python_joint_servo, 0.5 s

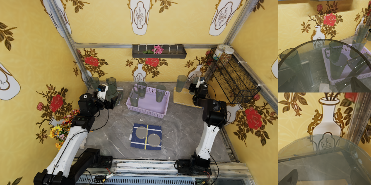R joints -12 129 79 38 0 1, 615 -436 124, 96 -20 -22, -20 -98 0, 80. L joints -5 52 45 -8 22 7, 328 222 301, 87 -43 -25, -44 -90 -2, 80. Camera -120 16 883, 63 4 -78, 6 -100 -1
right.servo_j([-0.211, 2.255, 1.375, 0.666, -0.002, 0.010])
right.gripper.move(0.080)
left.servo_j([-0.083, 0.905, 0.782, -0.133, 0.383, 0.122])
left.gripper.move(0.080)

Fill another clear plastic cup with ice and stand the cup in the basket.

right.servo_j([-0.208, 2.118, 1.418, 0.471, -0.021, 0.003])
right.gripper.move(0.079)
left.servo_j([-0.253, 1.271, 0.999, 0.258, 0.574, 0.547])
left.gripper.move(0.067)
